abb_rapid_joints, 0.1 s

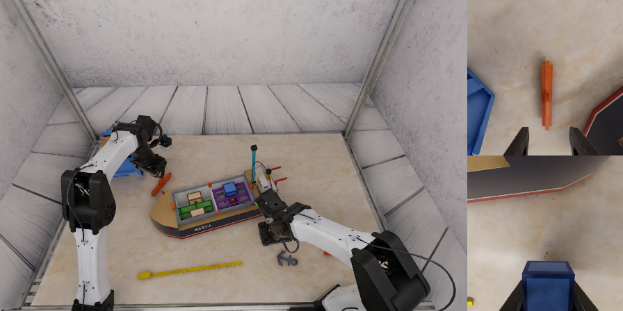R joints 33 80 43 -38 6 22, 237 -176 46, 28 5 -96, 16 -99 -1, 42. L joints -9 128 116 -69 4 21, 466 227 95, 15 -8 -99, -50 -87 0, 39. Camera -136 -49 865, 66 -1 -75, -2 -100 -1
T_ROB_R: MoveAbsJ [32.7,79.8,43.1,-38.4,6.3,22.2], vmax, fine, tool0;
T_ROB_R: g_MoveTo 41.7;
T_ROB_L: MoveAbsJ [-8.5,127.9,115.9,-69.0,3.8,21.1], vmax, fine, tool0;
T_ROB_L: g_MoveTo 39.0;

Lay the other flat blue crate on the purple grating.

T_ROB_R: MoveAbsJ [32.7,79.9,43.7,-38.9,6.3,22.1], vmax, fine, tool0;
T_ROB_R: g_MoveTo 31.8;
T_ROB_L: g_MoveTo 38.1;
